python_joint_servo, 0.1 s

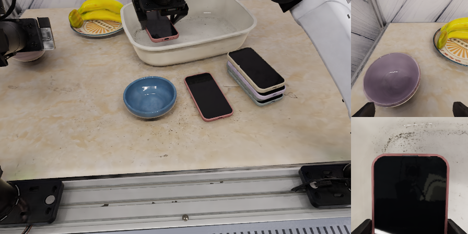R joints 39 142 130 -57 5 21, 457 37 86, 35 16 -92, 29 -95 -6, 76. L joints 3 85 25 33 -9 0, 383 352 110, 88 20 -44, 18 -98 -8, 87. Camera -155 14 410, 65 -2 -76, -5 -100 -2
right.servo_j([0.681, 2.477, 2.277, -0.998, 0.080, 0.368])
right.gripper.move(0.076)
left.servo_j([0.060, 1.476, 0.431, 0.573, -0.155, 0.006])
left.gripper.move(0.087)

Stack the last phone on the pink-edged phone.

right.servo_j([0.682, 2.157, 2.026, -0.921, 0.109, 0.373])
right.gripper.move(0.061)
